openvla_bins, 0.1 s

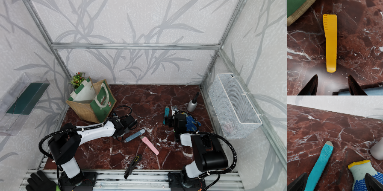R 210 142 975, 1 -38 93, 99 -12 -6, 95. L -158 229 927, -17 21 96, 90 -37 24, 50. Camera 929, 0 -63 -78

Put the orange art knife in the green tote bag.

128 128 128 128 128 128 255 128 128 128 128 128 128 133
